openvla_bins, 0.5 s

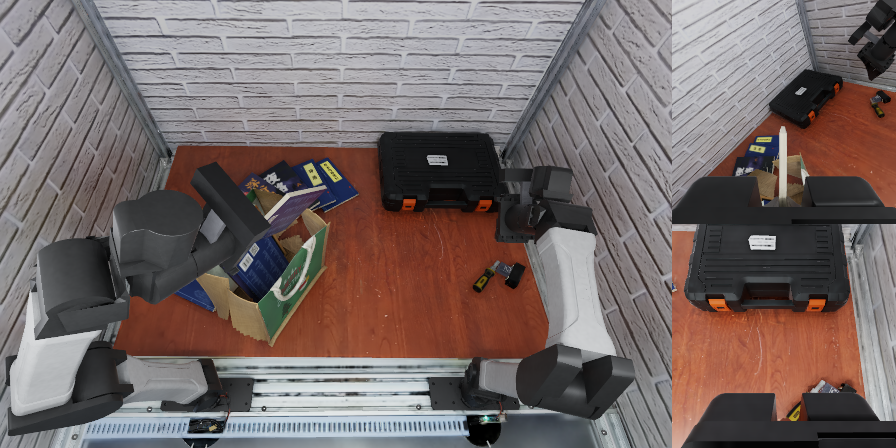R 370 29 829, -1 -5 100, 100 1 1, 0. L -121 3 544, 53 -41 74, 66 75 -6, 6. Camera 928, 1 -54 -84

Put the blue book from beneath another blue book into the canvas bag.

128 128 128 128 128 128 0 86 117 134 93 142 70 1
